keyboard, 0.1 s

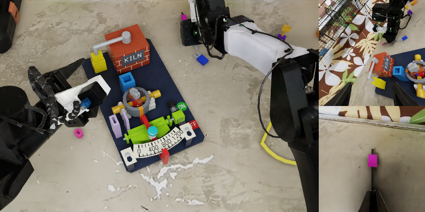R 102 692 598, -22 73 64, 97 7 24, 11. L -124 518 331, 51 19 84, 53 70 -48, 61. Camera 709, 2 89 46, 100 -2 0

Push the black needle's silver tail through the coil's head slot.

R> a6 r6 s9 k2 j2 x11 L> d11 r4 s9 i2 e2 l1 x5
